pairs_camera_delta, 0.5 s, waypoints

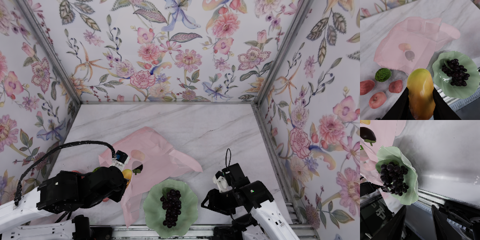R 110 332 732, -55 51 66, 83 42 37, 48. L -203 213 682, 25 6 97, 91 33 -26, 37. Camera 884, 1 -64 -77

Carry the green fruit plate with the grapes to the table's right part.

R: position x=-9 y=-7 z=-4 rotation rx=+1.1 ry=-3.4 rz=+0.4 grip=-1 | L: position x=-1 y=+0 z=+1 rotation rx=-0.2 ry=+0.2 rz=+0.0 grip=-4
